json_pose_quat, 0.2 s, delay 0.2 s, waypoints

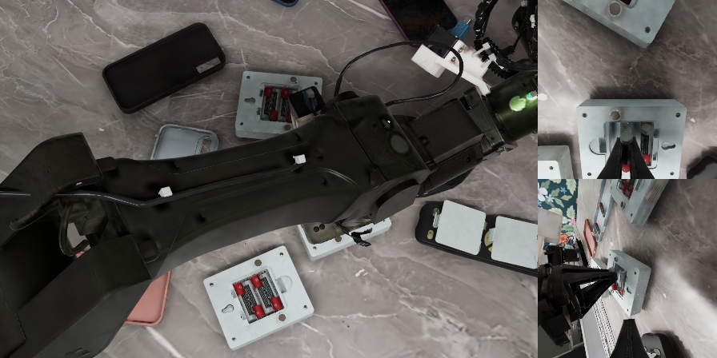R 282 -132 72, -27 80 -53, 33 -44 -83, 0. L 238 -35 44, 24 9 -97, 38 -93 1, 9. Camera 11 13 723, 35 3 -94, 1 -100 -3
{"right": {"position": [0.282, -0.132, 0.072], "rotation": [0.483, -0.848, -0.215, 0.036], "gripper": 0.000}, "left": {"position": [0.238, -0.035, 0.044], "rotation": [0.021, -0.973, -0.192, -0.128], "gripper": 0.009}}

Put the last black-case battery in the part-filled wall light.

{"right": {"rotation": [0.483, -0.848, -0.216, 0.036]}, "left": {"rotation": [0.025, -0.973, -0.192, -0.127], "gripper": 0.014}}
